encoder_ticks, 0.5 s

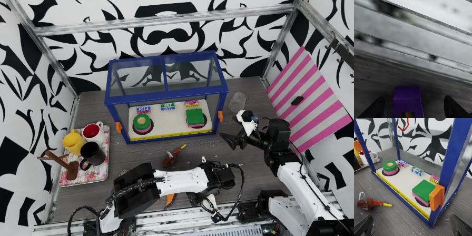R joints -3 51 26 4 -47 -16, 287 -198 220, 68 69 -25, 71 -71 -1, 95. L joints -78 120 84 -55 0 84, 82 -66 24, 0 2 -100, -32 95 2, 70. Camera -93 30 889, 56 -4 -83, -10 -99 -3
2010,2630,2342,2090,1518,1869,95,1162,3410,3001,1425,2044,3006,70

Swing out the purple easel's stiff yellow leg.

2010,2630,2342,2090,1518,1869,95,1162,3418,2993,1459,2046,3006,69
